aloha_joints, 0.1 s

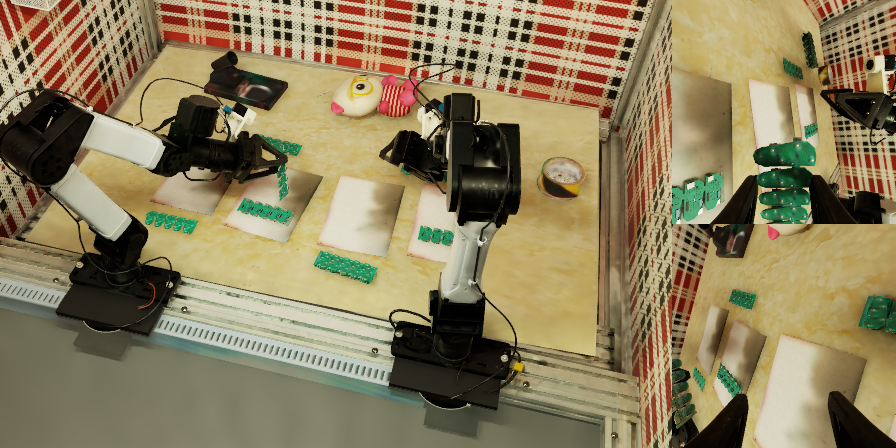R joints 11 87 47 -9 -36 16, 343 -135 113, 39 68 -62, 29 -73 -62, 57. L joints -25 69 21 19 29 -52, 262 91 124, 48 -77 -42, -12 -54 83, 36. Camera -705 -290 1068, 66 18 -73, 26 -97 0
[-0.435, 1.203, 0.369, 0.336, 0.512, -0.902, 0.41, 0.187, 1.522, 0.815, -0.153, -0.637, 0.285, 0.65]

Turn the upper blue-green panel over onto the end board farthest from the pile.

[-0.454, 1.379, 0.396, 0.739, 0.591, -1.194, 0.28, 0.198, 1.441, 0.697, 0.127, -0.765, 0.605, 0.66]
